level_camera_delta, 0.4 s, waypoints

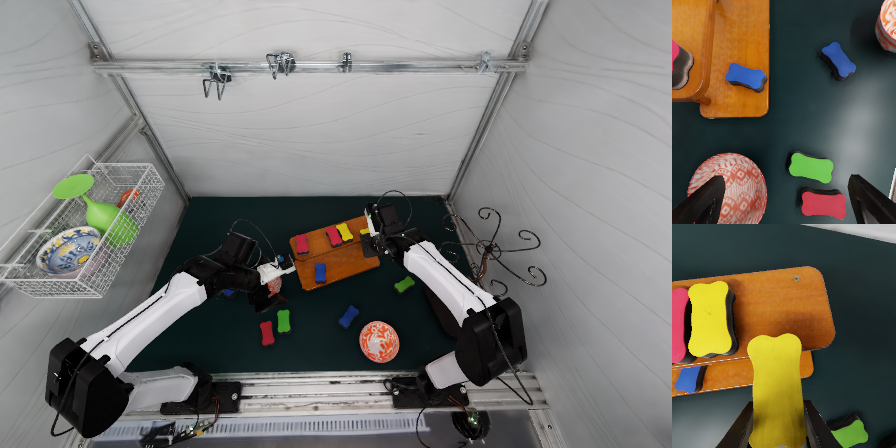R 113 689 506, -16 78 60, 97 1 24, 30. L -159 710 367, 54 81 24, 37 3 -93, 88. Camera 879, 0 76 64, 100 -1 0

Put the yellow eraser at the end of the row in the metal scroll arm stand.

R576553402502561497487 L556457581499494501501
